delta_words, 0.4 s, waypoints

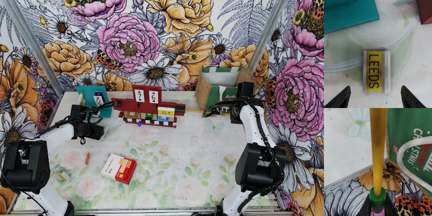R 362 704 557, 26 84 48, 10 -51 85, 18. L -337 824 541, 12 87 49, 97 0 -24, 75. Camera 885, 1 76 65, 100 -1 0

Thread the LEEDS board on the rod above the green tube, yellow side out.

R left 2 away 1 tipaway 0 close 14 L right 2 down 8 away 6 tipaway 0 open 1
